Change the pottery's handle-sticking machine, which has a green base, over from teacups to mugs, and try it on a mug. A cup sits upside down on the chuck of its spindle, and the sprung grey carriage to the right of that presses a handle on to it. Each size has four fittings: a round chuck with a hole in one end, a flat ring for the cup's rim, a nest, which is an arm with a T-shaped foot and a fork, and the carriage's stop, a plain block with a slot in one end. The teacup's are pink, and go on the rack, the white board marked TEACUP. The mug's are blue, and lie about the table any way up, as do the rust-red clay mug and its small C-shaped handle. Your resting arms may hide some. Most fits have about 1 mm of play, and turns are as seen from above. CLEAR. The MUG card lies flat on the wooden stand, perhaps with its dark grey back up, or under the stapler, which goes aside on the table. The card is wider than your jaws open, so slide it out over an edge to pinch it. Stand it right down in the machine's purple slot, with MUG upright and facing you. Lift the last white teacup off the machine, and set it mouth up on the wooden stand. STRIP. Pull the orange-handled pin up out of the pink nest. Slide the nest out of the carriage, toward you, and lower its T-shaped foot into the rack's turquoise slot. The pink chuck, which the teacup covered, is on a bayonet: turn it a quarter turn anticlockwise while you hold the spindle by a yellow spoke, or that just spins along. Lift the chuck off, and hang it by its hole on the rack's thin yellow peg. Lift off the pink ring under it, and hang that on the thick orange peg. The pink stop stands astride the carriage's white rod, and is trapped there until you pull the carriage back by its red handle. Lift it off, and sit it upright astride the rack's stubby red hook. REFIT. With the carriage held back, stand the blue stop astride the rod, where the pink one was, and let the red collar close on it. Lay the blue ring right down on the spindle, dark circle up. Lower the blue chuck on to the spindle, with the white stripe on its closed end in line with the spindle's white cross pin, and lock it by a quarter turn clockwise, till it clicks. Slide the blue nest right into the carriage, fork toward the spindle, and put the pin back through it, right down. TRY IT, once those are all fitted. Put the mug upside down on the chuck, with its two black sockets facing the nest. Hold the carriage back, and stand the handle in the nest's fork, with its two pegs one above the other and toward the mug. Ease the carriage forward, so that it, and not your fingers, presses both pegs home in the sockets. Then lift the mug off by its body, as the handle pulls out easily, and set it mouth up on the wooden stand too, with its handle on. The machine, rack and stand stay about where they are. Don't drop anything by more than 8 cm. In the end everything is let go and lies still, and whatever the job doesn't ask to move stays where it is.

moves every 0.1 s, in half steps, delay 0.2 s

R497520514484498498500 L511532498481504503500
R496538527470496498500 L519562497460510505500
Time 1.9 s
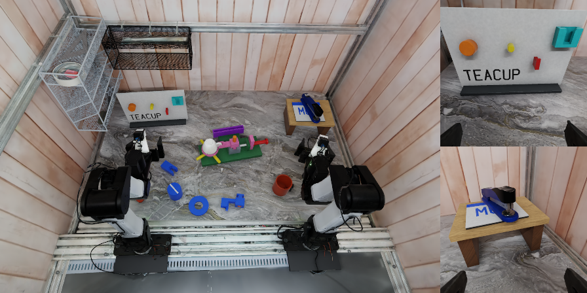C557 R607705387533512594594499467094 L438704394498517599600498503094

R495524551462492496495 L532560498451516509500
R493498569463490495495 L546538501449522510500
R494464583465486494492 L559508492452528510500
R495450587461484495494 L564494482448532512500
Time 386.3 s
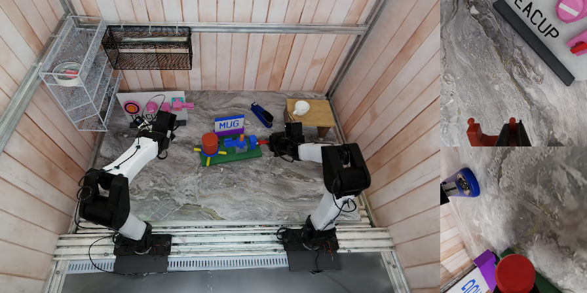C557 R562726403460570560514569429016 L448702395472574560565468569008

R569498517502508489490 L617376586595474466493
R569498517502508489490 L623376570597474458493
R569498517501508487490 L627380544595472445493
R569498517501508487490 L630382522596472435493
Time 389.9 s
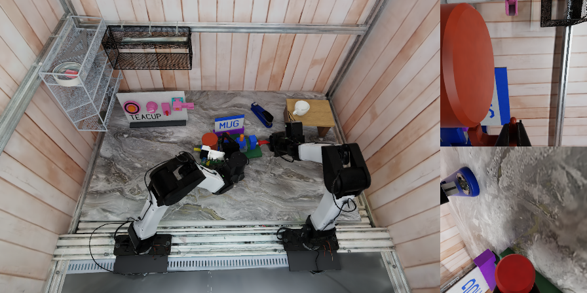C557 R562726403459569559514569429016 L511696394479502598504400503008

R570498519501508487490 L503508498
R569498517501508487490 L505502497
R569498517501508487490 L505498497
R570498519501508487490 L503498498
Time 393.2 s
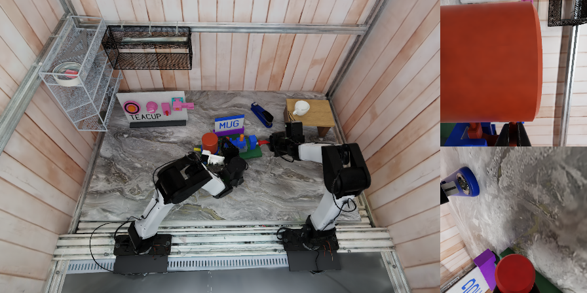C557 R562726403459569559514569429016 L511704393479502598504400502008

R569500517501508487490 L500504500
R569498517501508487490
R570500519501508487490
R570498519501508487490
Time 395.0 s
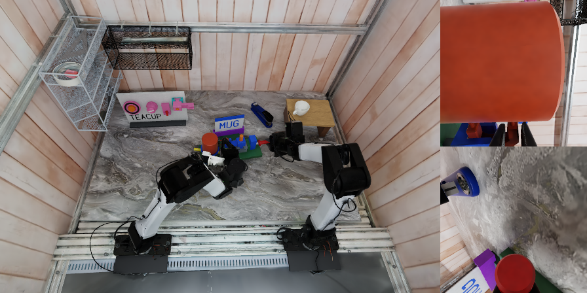C557 R562726403459569559514569429016 L511705393479501598504400502016

R570498519501508487490 L499492477502496496500
R570498519501508487490 L498490482
R569498517501508487490 L498488487
R569498517501508487490 L502486484502500496500
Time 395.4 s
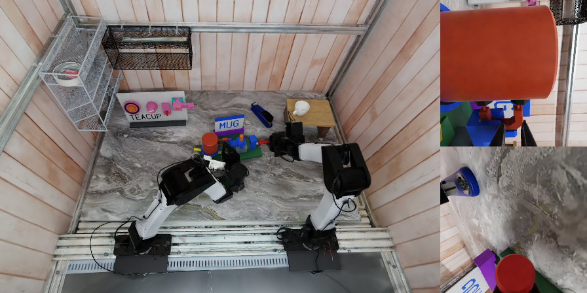C557 R562726403459569559514569429016 L512706389478501598505400503016

R570498519501508487490 L505486482
R570498519501508487490 L505486482
R569500517501508487490 L505482485504502495500
R569500517501508487490 L502480492503500493500
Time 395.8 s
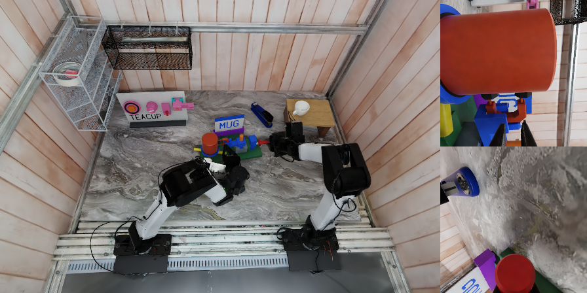C557 R562726403459569559514569429016 L513707386479502598506400503016

R570498519501508487490 L498480497503500493500
R570498519501508487490 L498478501503500493500
R569500517501508487490 L498478501503500493500
R570500519501508487490 L498478501503500493500
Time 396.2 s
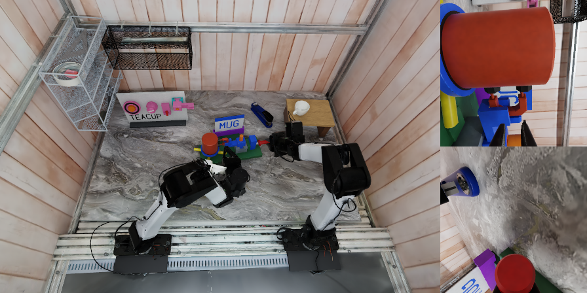C557 R562726403459569559514569429016 L513707385480502598506400503016

R569500517501508487490 L500478500503500493500
R569498517501508487490 L500480500504500495500
R570498519501508487490 L501486502
R570500519501508487490 L500494500
R570498519501508487490
R570498519501508487490
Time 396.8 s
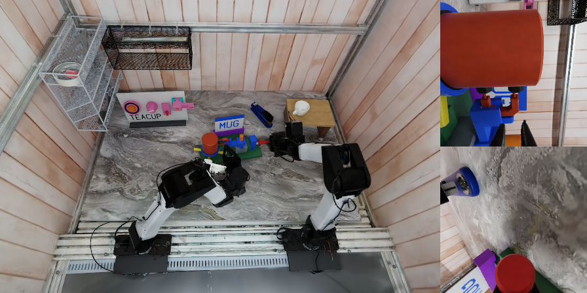C557 R562726403459569559514569429016 L513705385480501598504400502016

R569498517501508487490
R570498519501508487490
R569500517501508487490
R570498519501508487490
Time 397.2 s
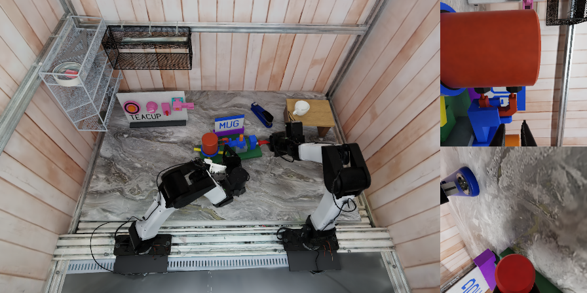C557 R562726403459569559514569429016 L513705385480500598504400501016

R570498519501508487490
R564498518501510487490
R559498516503510486490
R553498515503510486490
R548498514501512487490
R542498513501512487490
R537498512501512487490
R532498512503512486490
R531498511503512486490
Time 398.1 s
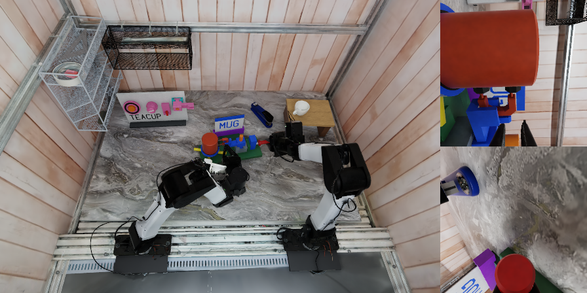C557 R561726403459570559514569429016 L513705385480500598504400501016

R528498510504512488490
R528498510504512488490
R528500510504512488490
R527500508504512488490
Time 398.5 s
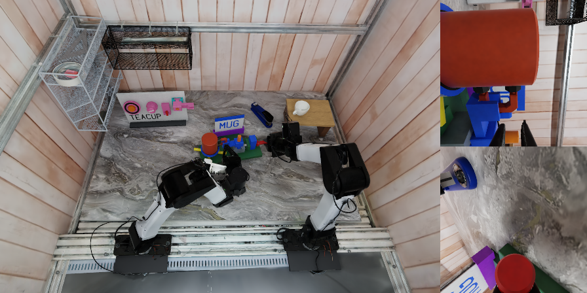C557 R559726402459570559515569429016 L513705385480500598504400501016

R527500508504512488490
R524498508504510488490
R519498507502510489490
R513500506502510489490
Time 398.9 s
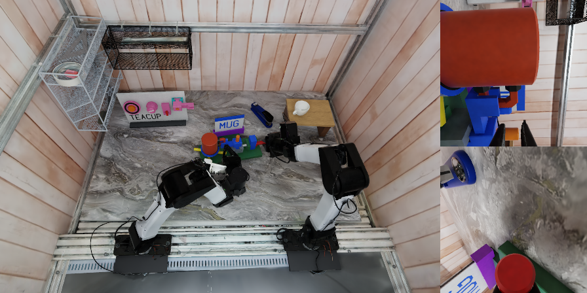C557 R558726402460570559515569429016 L513705385480500598504400501016

R511500505501510490490
R508500504502508492490
R508500504500508493490
R502500503501504494490
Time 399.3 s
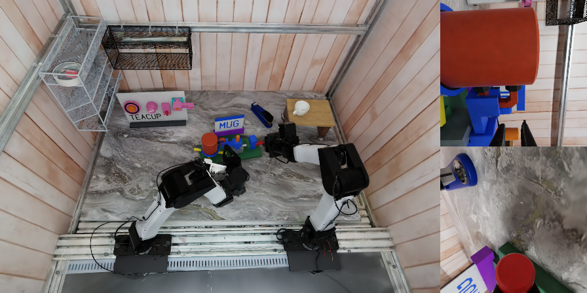C557 R558726402464571561515569429016 L513705385480500598504400501016

R497500502
R494500502
R494500502
R494500502
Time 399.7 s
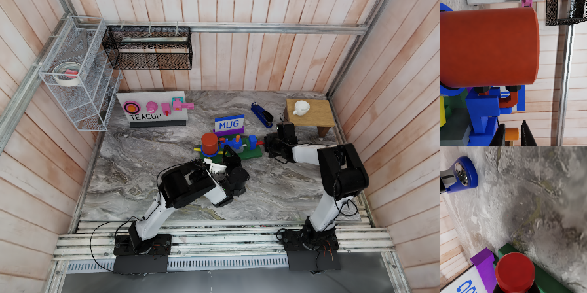C557 R558726402466571562515569429016 L513705385480500598504400501016

R494500502
R494500502
R494500502
R494500502
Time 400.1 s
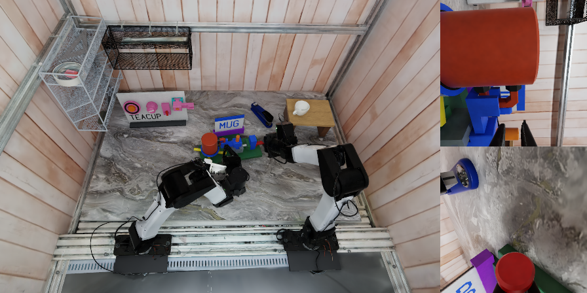C557 R558726402468571562515569429016 L513705385480500598504400501016

R494500502
R494498502
R494498502
R494498502
R494498502
R496498501
R497498502
R497500502500498500516
R497500502500498500516
R497500502500498500514
R508504502
R516508502
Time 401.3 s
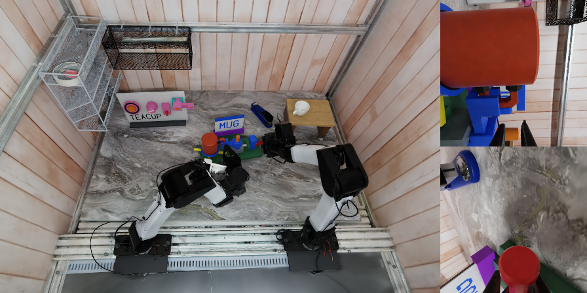C557 R555725402466571562515569429030 L513705385480500598504400501016

R514508500
R518498481496500498500 L504506481497500509500
R525488462493500497500 L510512460493500519500
R525470455496500498500 L527502458486510538509
R524454456502500499500 L537490466480518554509
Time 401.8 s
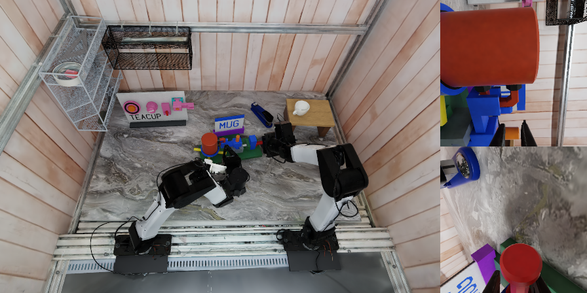C557 R556725401466572561515568428030 L514705383480501598506400502016

R516470470 L538462504475524571517
R512494478 L539438534473530582512
R508516483495498496500 L536422558468538593521
R506520484495498496500 L527420573463544601515
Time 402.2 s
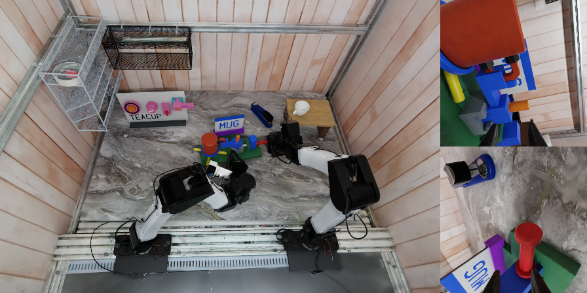C557 R558716398466569564514571431030 L520704379487506599530405509032

R506518487495498496500 L505432566458550607522
R506516487 L492446553453556607514
R505512489 L473468528448564606521
R503508493 L462480511446568603514
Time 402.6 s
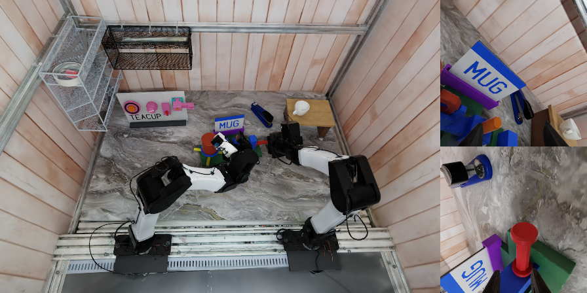C557 R559717397466570563514570430030 L524691391499519598568428515059

L444490484444574597517
L435494466445580587510
L424498450449578572506
L418496444454574557500
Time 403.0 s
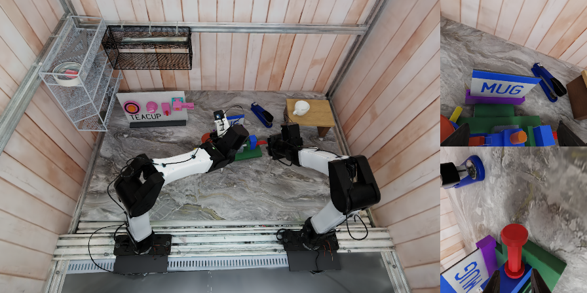C557 R559719396467571561516568429030 L518687396510546588595469505083

L425514441463562541500
L435528442471552529500
L453542447479538519500
L464554452480528513500
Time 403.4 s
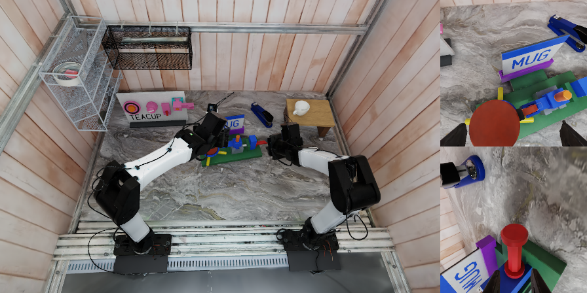C557 R559719396467571561516569429030 L505690390518569570598495481086

L483530470490518507500
L494502487497512499500
L501482497505508497500
L501476502507506496500
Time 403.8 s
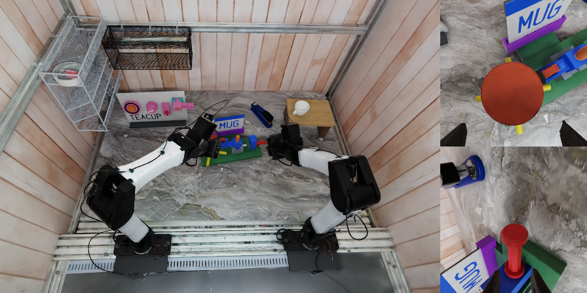C557 R559719396467571561516569429030 L499700383519579558595500469086

L499476503507504496500
L499476503506504494500
L499480503506502494500
L501488502
